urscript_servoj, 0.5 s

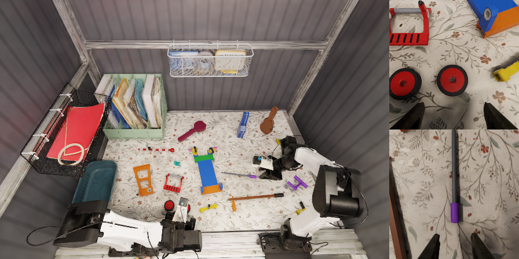R joints -10 94 56 -50 -28 -87, 284 -268 57, 9 47 -88, 98 -19 0, 36. L joints -91 71 25 -32 -42 -70, 101 112 41, 65 -16 -74, -26 -96 -3, 70. Camera -107 67 894, 63 -1 -78, -2 -100 0
servoj([-0.1667, 1.6417, 0.9782, -0.8724, -0.4953, -1.5144]) # right
rq_move(151) # right
servoj([-1.5849, 1.2477, 0.4447, -0.5639, -0.7374, -1.2261]) # left
rq_move(54) # left

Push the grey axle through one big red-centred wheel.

servoj([-1.5782, 1.2212, 0.4247, -0.5334, -0.7773, -1.2223]) # left
